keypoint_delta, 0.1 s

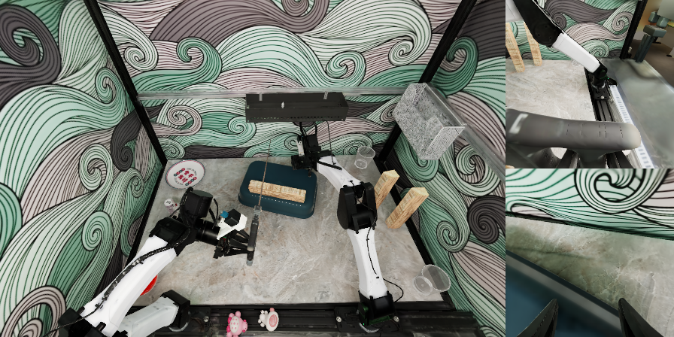R 193 803 758, -15 75 64, 98 3 19, 60. L -27 620 272, 94 29 -20, -16 -13 -98, 27. Camera 897, -2 74 67, 100 3 0

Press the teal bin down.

R494492508515494519526489505 L500500500504504526496497474
